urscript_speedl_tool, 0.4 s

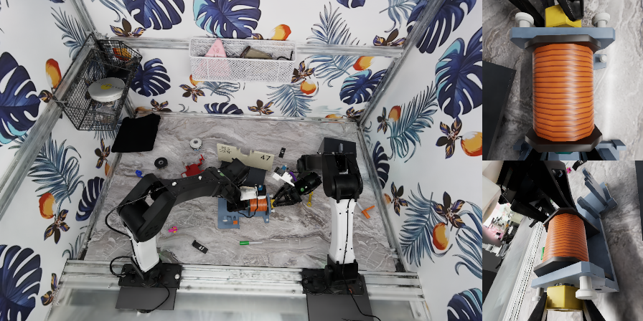R 148 885 408, -86 26 -44, -9 77 64, 30. L 33 882 398, 44 90 2, 6 -1 -100, 26. Camera 936, 2 83 56, 100 -2 0

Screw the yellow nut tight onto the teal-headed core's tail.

speedl(in_tool([0.000, -0.003, 0.006, 0.02, -0.01, 0.00]), a=5) # right
rq_move(205) # right
speedl(in_tool([0.001, 0.002, 0.001, 0.00, 0.00, 0.00]), a=5) # left
rq_move(221) # left
